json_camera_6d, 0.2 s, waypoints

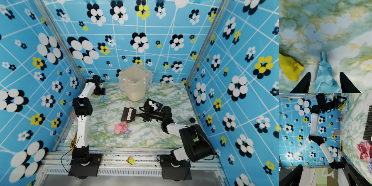R 8 134 760, -96 -20 19, 1 67 74, 81. L -385 15 1089, 1 42 91, 100 -2 0, 55. Camera 874, -1 -65 -76
{"right": {"position": [0.008, 0.134, 0.760], "rotation": [0.276, -0.717, 0.640, 0.014, 0.668, 0.744], "gripper": 0.081}, "left": {"position": [-0.385, 0.015, 1.089], "rotation": [-0.018, -0.909, 0.416, 1.000, -0.020, -0.001], "gripper": 0.055}}

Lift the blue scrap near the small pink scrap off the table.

{"right": {"position": [0.008, 0.134, 0.761], "rotation": [0.276, -0.717, 0.640, 0.014, 0.669, 0.743], "gripper": 0.082}, "left": {"position": [-0.387, 0.021, 1.112], "rotation": [-0.036, -0.913, 0.407, 0.999, -0.034, 0.012], "gripper": 0.054}}
